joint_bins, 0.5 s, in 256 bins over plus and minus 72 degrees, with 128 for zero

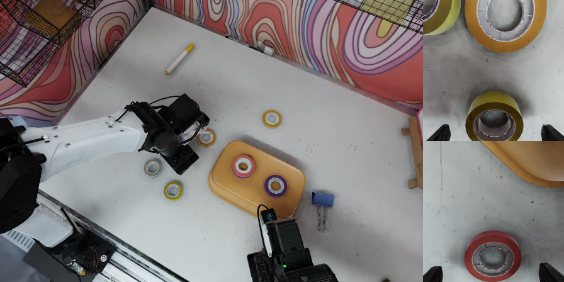R joints 41 83 44 -42 0 -1, 191 -141 30, 11 9 -99, 65 -76 1, 81. L joints -20 100 61 -42 0 1, 312 189 28, 14 -5 -99, -34 -94 0, 75. Camera 142 -12 742, 32 18 -93, 47 -88 -1

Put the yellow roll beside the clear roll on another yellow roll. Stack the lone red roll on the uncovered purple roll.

128 128 123 135 128 127 227 128 128 123 134 128 129 211
